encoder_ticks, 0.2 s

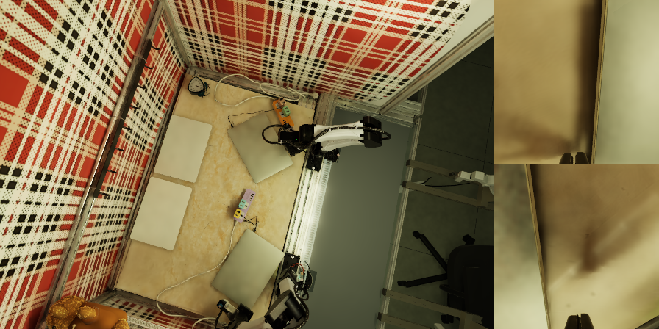R joints 13 53 30 -64 -1 59, 118 -273 44, 4 4 -100, -73 -68 -5, 3. L joints 51 96 55 -52 1 69, 164 505 22, -3 -7 -100, -31 -95 7, 2. Camera 253 89 1406, 5 -17 -98, -96 -26 0
2194,2647,2384,1320,2034,2722,3,2632,3141,2674,1452,2064,2835,2

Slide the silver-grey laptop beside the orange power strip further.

2216,2674,2396,1330,2037,2742,3,2632,3142,2674,1453,2064,2835,3
